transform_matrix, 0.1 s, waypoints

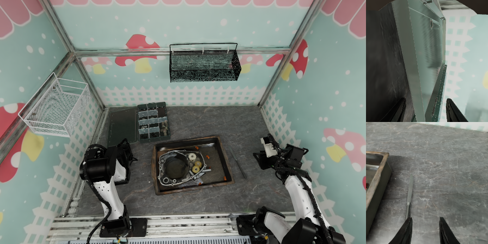R 295 -343 141, 73 21 -65, 27 -96 -2, 34. L 416 371 36, 94 16 -31, 30 6 95, 51. Camera -86 55 886, 62 -2 -79, -1 -100 1
right matrix: 0.626 0.265 0.733 0.295 0.159 -0.964 0.213 -0.343 0.763 -0.017 -0.646 0.141; gripper: 0.034
left matrix: -0.166 0.304 0.938 0.416 0.986 0.057 0.156 0.371 -0.006 0.951 -0.309 0.036; gripper: 0.051

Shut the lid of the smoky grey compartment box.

right matrix: 0.630 0.258 0.733 0.295 0.159 -0.966 0.203 -0.343 0.760 -0.011 -0.650 0.141
left matrix: -0.167 0.333 0.928 0.423 0.986 0.060 0.156 0.373 -0.003 0.941 -0.338 0.030; gripper: 0.052
